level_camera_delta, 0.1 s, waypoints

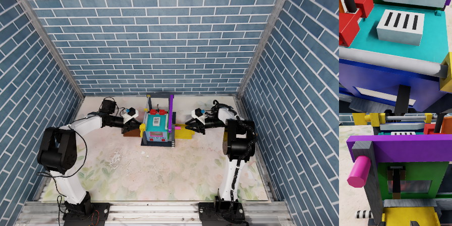R 87 734 503, -96 26 5, 5 0 100, 24. L -182 747 515, 86 49 14, 17 -1 -99, 17. Camera 875, -1 78 63, 100 2 0

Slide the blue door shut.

R500500500499500500499 L500501500501500499499
